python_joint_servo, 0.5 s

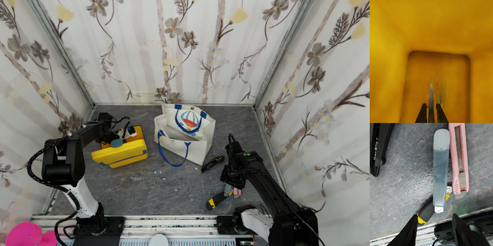R joints 11 63 44 -68 -1 37, 160 -267 97, 3 3 -100, -43 -90 -4, 48. L joints 3 107 71 -43 24 65, 376 257 63, 18 -38 -91, -91 -41 -1, 13. Camera -125 -43 891, 63 -2 -78, -1 -100 2
right.servo_j([0.193, 1.107, 0.762, -1.179, -0.022, 0.638])
right.gripper.move(0.048)
left.servo_j([0.061, 1.865, 1.238, -0.752, 0.414, 1.141])
left.gripper.move(0.013)

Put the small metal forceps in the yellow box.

right.servo_j([0.187, 1.117, 0.764, -1.216, -0.001, 0.633])
right.gripper.move(0.050)
left.servo_j([0.052, 1.947, 1.218, -0.740, 0.340, 1.215])
left.gripper.move(0.000)
